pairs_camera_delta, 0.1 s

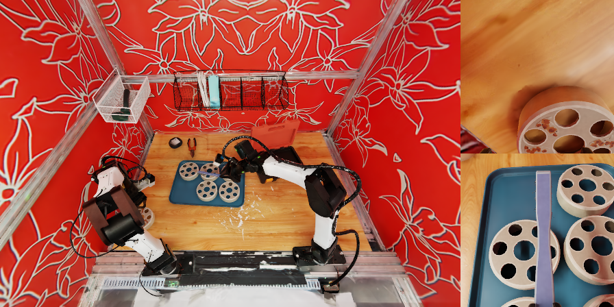R -37 99 863, -75 35 56, 12 -77 63, 12. L -414 223 844, 3 64 77, 81 43 -39, 59. Camera 865, -2 -64 -77

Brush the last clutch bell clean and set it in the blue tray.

R: position x=+0 y=+0 z=+0 grip=-12 | L: position x=-7 y=+8 z=-11 rotation rx=+0.9 ry=+3.4 rz=+5.1 grip=+1
